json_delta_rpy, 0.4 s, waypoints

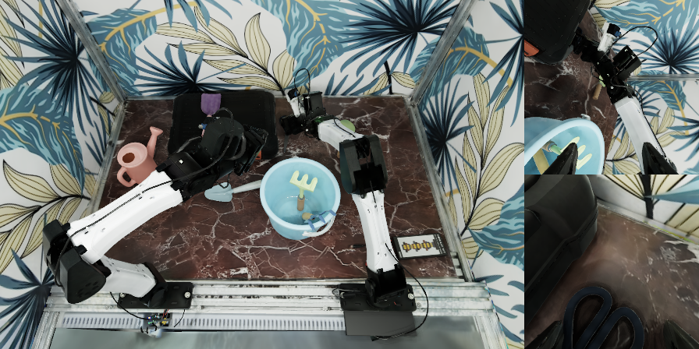R 623 -98 22, 65 37 -67, 50 -87 0, 82. L 317 17 303, 71 -49 -51, 29 -46 84, 55. Camera -141 -10 940, 50 2 -87, 1 -100 -2

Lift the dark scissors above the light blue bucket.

{"right": {"position": {"x": -6.4, "y": 6.7, "z": -2.3}, "rotation": {"roll": -0.6, "pitch": 1.8, "yaw": 0.4}, "grip": 0.96}, "left": {"position": {"x": 0.1, "y": 0.1, "z": 0.1}, "rotation": {"roll": -0.1, "pitch": -0.1, "yaw": 0.1}, "grip": 0.61}}
